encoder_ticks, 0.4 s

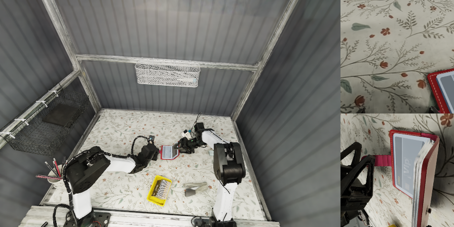R joints 8 116 80 -46 -51 10, 369 -118 78, -4 78 -62, 0 -62 -78, 42. L joints -43 110 51 21 -26 -20, 388 42 39, 81 -16 -57, -18 -98 1, 56. Camera -78 -69 843, 70 1 -71, 5 -100 3
2140,3370,2957,1523,1468,2167,42,1553,3300,2625,2286,1749,1816,56

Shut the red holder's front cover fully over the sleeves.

2140,3370,2957,1523,1468,2167,42,1557,3342,2602,2334,1754,1824,56
